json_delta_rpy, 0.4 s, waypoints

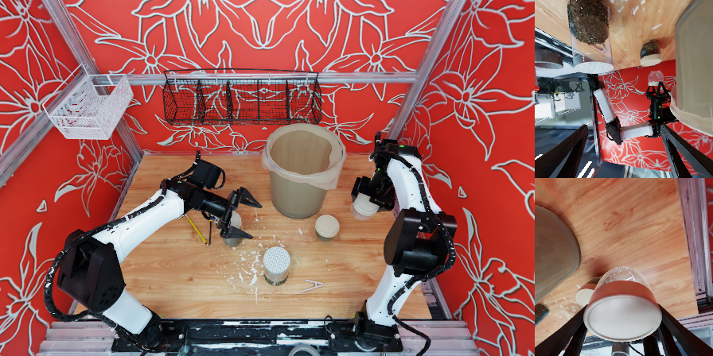R 356 -358 166, 7 5 -100, -44 -90 -8, 78. L 257 11 230, -17 -89 -43, 96 -24 13, 96. Camera -122 -34 865, 65 0 -76, 0 -100 -1

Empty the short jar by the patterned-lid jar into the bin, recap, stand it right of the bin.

{"right": {"position": {"x": -10.5, "y": -26.7, "z": -57.0}, "rotation": {"roll": -2.2, "pitch": 3.1, "yaw": 9.7}, "grip": 0.59}, "left": {"position": {"x": -0.3, "y": 0.1, "z": -0.2}, "rotation": {"roll": 0.1, "pitch": 0.0, "yaw": -0.1}, "grip": 1.00}}
